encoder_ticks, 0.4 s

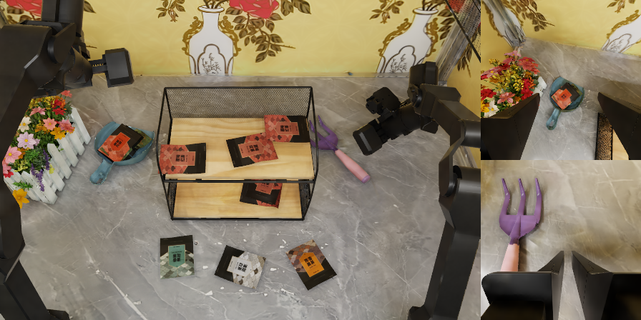R joints -9 131 100 -39 -22 -41, 518 -324 40, 39 32 -87, 59 -80 -3, 9. L joints -6 104 108 -59 -11 -15, 460 291 267, 59 13 -80, 22 -98 0, 74. Camera -108 -2 812, 58 0 -82, 0 -100 1
1942,3533,3189,1606,1795,1580,9,1981,3226,3280,1377,1925,1880,74

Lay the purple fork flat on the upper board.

1997,3370,2942,1751,1795,1657,48,1981,3226,3280,1377,1925,1880,76
